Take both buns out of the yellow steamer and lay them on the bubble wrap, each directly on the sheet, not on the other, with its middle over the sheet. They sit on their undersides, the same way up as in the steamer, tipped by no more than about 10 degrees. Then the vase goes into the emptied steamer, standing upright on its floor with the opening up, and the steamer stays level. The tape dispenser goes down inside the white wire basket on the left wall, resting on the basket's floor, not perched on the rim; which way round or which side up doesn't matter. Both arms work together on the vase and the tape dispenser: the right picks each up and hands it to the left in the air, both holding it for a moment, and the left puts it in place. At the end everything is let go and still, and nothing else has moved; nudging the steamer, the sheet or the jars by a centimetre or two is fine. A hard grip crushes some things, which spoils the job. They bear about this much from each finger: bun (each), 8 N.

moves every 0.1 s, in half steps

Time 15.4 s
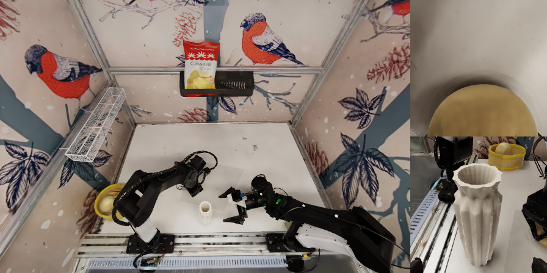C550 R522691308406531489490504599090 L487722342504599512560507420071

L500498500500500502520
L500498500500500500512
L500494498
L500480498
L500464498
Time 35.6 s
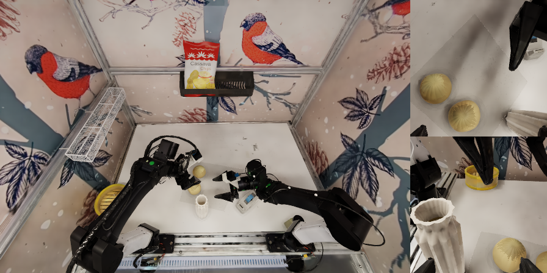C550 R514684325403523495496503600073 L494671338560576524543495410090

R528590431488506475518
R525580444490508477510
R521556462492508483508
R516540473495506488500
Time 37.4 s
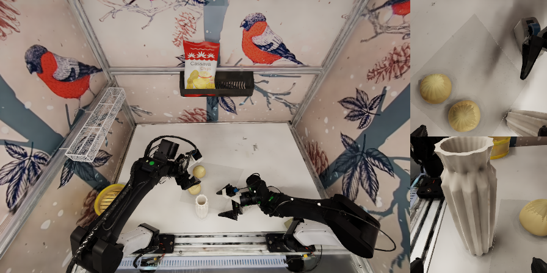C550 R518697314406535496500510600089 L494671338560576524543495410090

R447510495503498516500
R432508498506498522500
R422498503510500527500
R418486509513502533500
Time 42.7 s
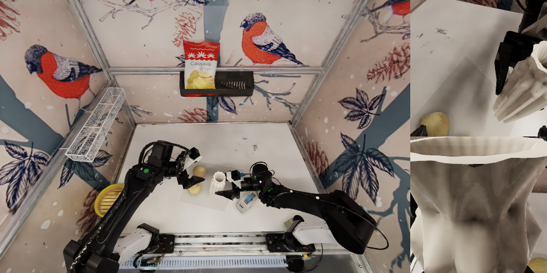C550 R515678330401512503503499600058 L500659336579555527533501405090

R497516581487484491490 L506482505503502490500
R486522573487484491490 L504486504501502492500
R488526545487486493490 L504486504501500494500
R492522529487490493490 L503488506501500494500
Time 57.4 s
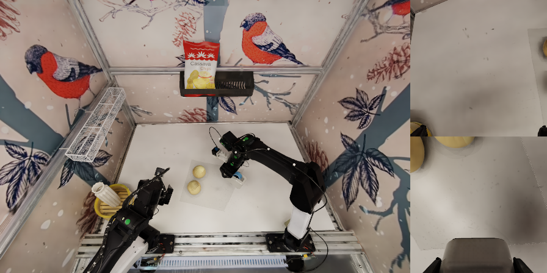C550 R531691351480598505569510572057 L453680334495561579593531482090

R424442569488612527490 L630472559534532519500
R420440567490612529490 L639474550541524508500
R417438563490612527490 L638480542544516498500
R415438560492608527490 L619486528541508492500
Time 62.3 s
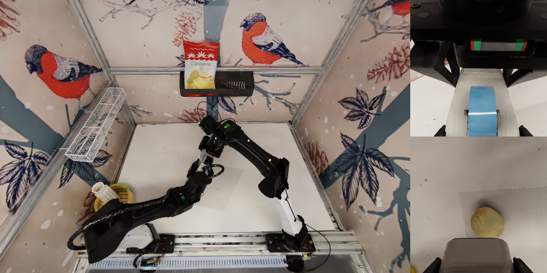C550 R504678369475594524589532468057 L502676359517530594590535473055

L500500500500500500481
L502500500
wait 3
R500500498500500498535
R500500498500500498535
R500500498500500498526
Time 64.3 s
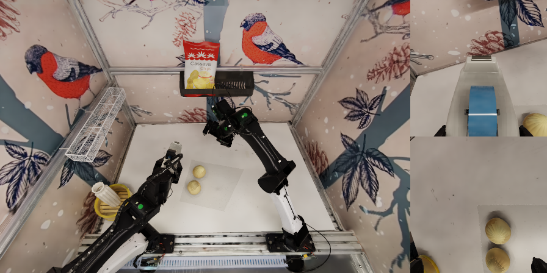C550 R511661376468589533585542470090 L464654352503532595596525489055

R502536498491496493500 L385428496475502494490
R500508502 L393428495477508492490
R500504502 L403422496479512490490
R500512502 L412422502481516488490
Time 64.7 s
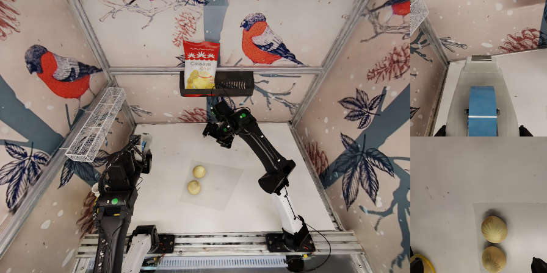C550 R511662376468589532586541470090 L436638352490541591598520502055

R502514502 L420422507483520485490
R502512502 L420420507486520483490
R500514502 L416416507488520483490
R500512500 L416422507490518483490
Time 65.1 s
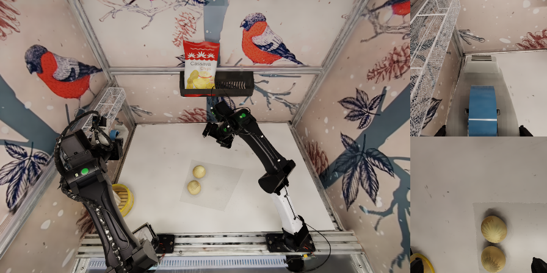C550 R511663376468589532586541471090 L412626355488551585599513506055

R500512500 L420430505490516483490
R500508500 L440446503493514485490
R500506500 L456460502492514483490
L484478499494514482490
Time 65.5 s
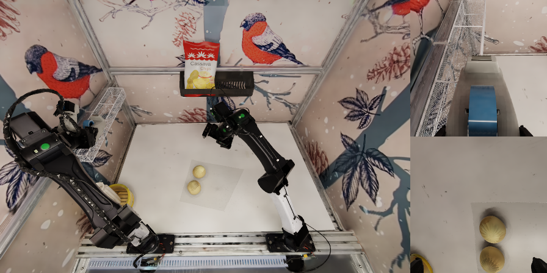C550 R511664376469590531587540471090 L394615357488554583599511507055

L500486498497514484490
L518498496499514484490
L528500498501512486490
L528500500503512488490
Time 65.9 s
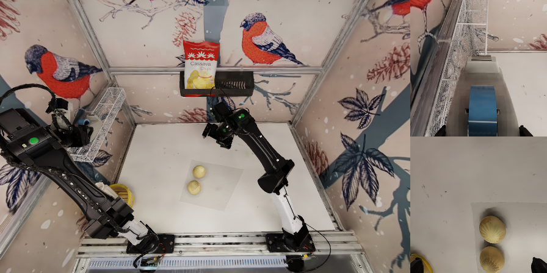C550 R511664376469590531587540471090 L392615356490557581599508506055

L524498502505512490490
L522496502505510492490
L522494504507510491490
L518494502505510494490
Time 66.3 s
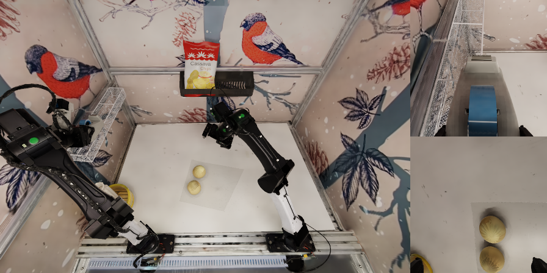C550 R511664376469590531587540471090 L394615356493557582600506504055

L516496503505508494490
L510498501502504496490
L506500499
hold
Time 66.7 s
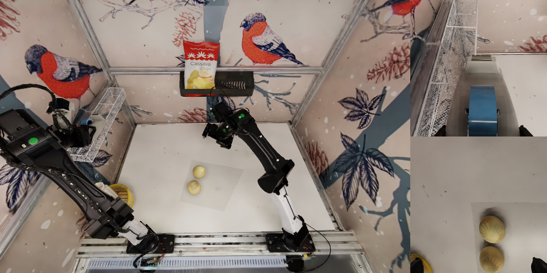C550 R511664376469590530587540471090 L395614356497556583600504502055

hold
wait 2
L484500495
L467498491502500500490
L442498483
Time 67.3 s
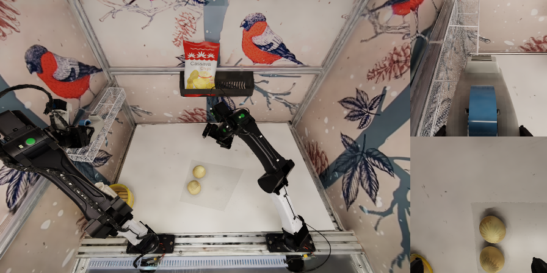C550 R511664376469590531587540471090 L393614355496555583600504503055

L424502482
L437528487
L459550492496506496490
L488566497494508497490
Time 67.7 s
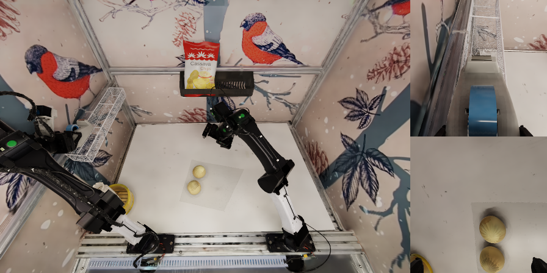C550 R511664376469590531587540471090 L382620352496557582600500504055

L498560502496508502490
L504546502501506508490
L500538502503504510490
L496524504503502512490
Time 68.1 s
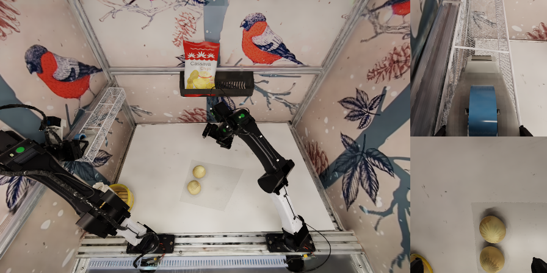C550 R511664376469590531587540471090 L383631352499560580600498502055

L496512504503502512490
L496500504503502512490
L498496502503502510490
L498498502503502508490
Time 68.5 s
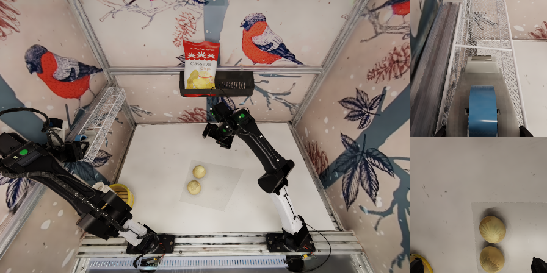C550 R511664376469590531587540471090 L382632352498559581600501502055

hold
hold
hold
hold
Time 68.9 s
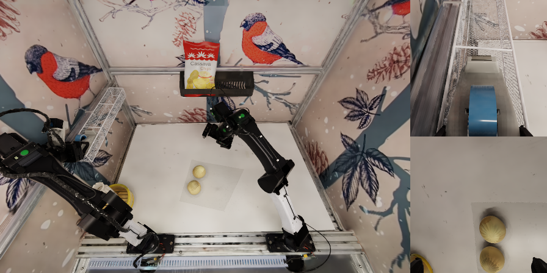C550 R511664376469590531587540471090 L382632352498558581600502501055

L502498500500500502514
L502498498500500500514
L502498498498500500512
L498512496494498497500
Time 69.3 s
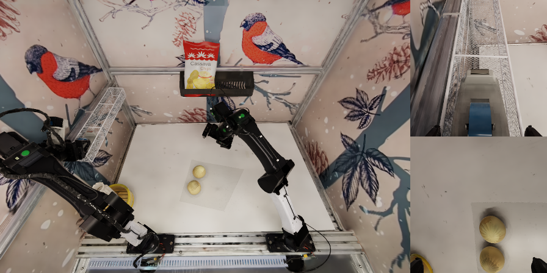C550 R511664376469590531587540471090 L383629353497556583600506500068

L497504492493496493500
L497490488497496492500
L498460482501496494500
L498442476505496492500
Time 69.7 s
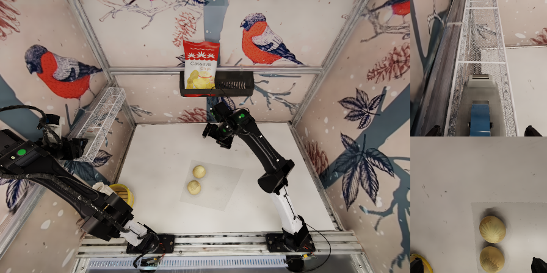C550 R511664376469590531587540471090 L382622351494553584600509501068

L522444476505498490510
L550460476505500486510
L573484480500502482515
L585488481501500484510
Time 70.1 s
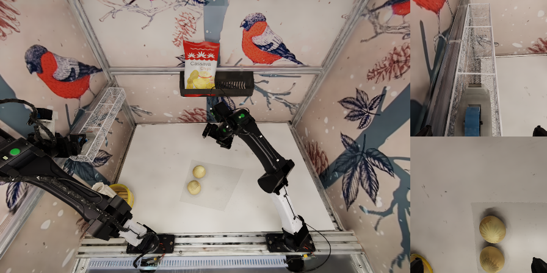C550 R511664376469590531587540471090 L388613348494549587600510502084

L575492483501500486509
L555500489499498486500
L524510496497496486500
L502522502494496482500
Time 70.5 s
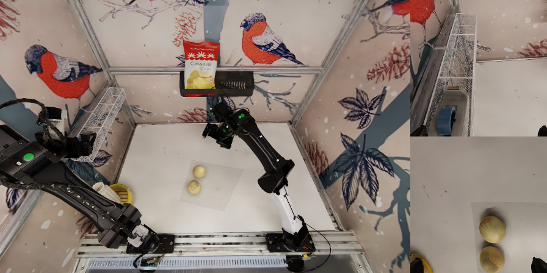C550 R511664376469590531587540471090 L398609346495547588600510501090

L492524503493496485500
L492522503495496486500
L492522503495496488500
L492522503493496489500
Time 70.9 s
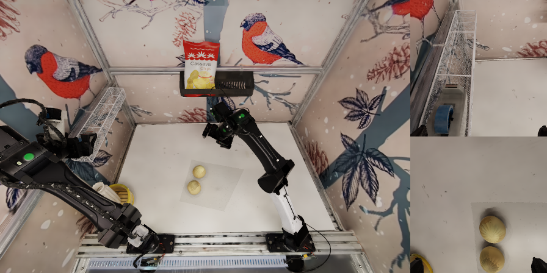C550 R511664376469590531587540471090 L397611346496548588600507501090

L494516503495498492500
L494510501495498494500
L496508500
L498506498
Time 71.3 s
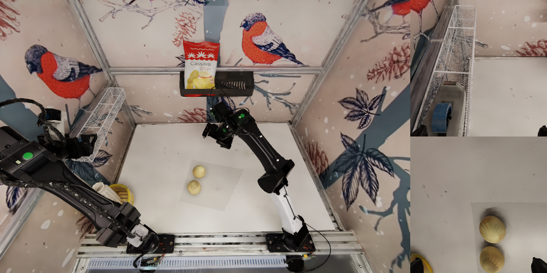C550 R511664376469590531587540471090 L397612347497549587600503502090

hold
hold
L500496498
L500496500
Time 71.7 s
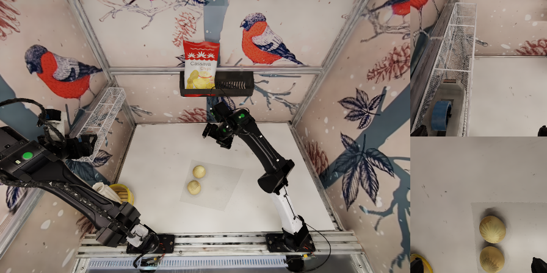C550 R511664376469590531587540471090 L397613346497550587600503502090

L500496500
hold
hold
hold
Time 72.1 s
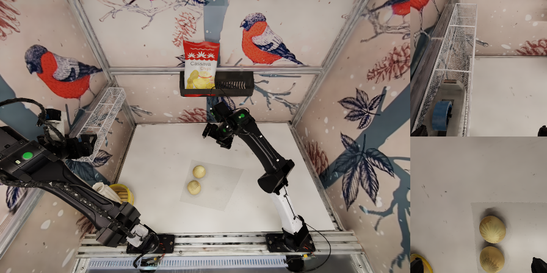C550 R511664376469590531587540471090 L397612346496550587600503503090

hold
hold
hold
hold
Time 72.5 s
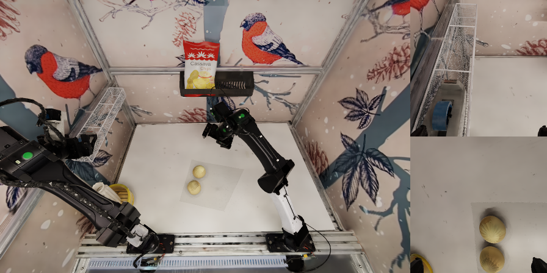C550 R511664376469590531587540471090 L397612346496550587600503503090

hold
hold
hold
hold
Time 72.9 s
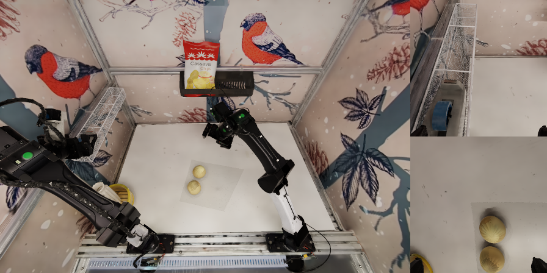C550 R511664376469590531587540471090 L397612346496550587600503503090

done
